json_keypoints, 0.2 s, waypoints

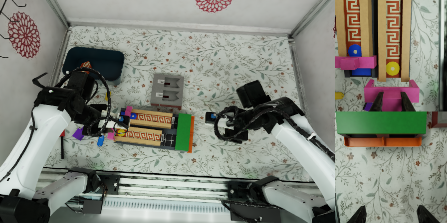R 210 -163 132, 3 33 -94, 100 -7 0, 67. L 190 233 144, -2 -32 -95, -100 7 0, 22. Camera 25 37 800, 34 0 -94, 5 -100 2
{"right": {"points": [206.7, -202.9, 244.8, 166.7, -160.1, 131.4, 253.2, -166.3, 131.7]}, "left": {"points": [192.1, 272.4, 257.4, 169.2, 234.9, 143.8, 210.6, 232.1, 144.0]}}

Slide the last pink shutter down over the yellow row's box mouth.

{"right": {"points": [206.7, -202.9, 244.8, 167.1, -160.1, 131.4, 252.8, -166.2, 131.7]}, "left": {"points": [190.1, 271.5, 259.0, 174.3, 232.6, 145.8, 199.9, 230.7, 145.8]}}
